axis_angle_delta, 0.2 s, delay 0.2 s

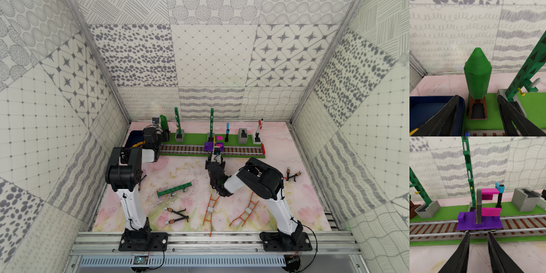R 413 -11 79, 99 -1 -15, -2 -100 -7, 31. L 553 296 134, 96 -4 -26, -4 -100 0, 66. Camera -135 44 878, 64 0 -76, 0 -100 0

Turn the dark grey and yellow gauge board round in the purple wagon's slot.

right position: 0.2 -0.1 0.3; rotation: 0.83 -0.24 -0.50 1.3; gripper: 3.0
left position: 0.0 0.0 0.0; rotation: -0.64 0.18 0.74 0.1; gripper: 6.6
